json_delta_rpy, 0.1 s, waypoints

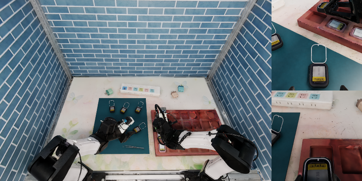R 316 -100 78, 86 4 -51, 4 -100 -1, 36. L 253 77 72, 46 -73 -50, -85 -53 0, 55. Camera -121 65 881, 64 -2 -77, -1 -100 2

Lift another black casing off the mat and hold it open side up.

{"right": {"position": {"x": 1.9, "y": -5.3, "z": -1.2}, "rotation": {"roll": -0.5, "pitch": -0.9, "yaw": -1.3}, "grip": 0.31}, "left": {"position": {"x": 0.1, "y": 0.1, "z": 0.2}, "rotation": {"roll": 0.3, "pitch": 0.5, "yaw": -0.3}, "grip": 0.60}}
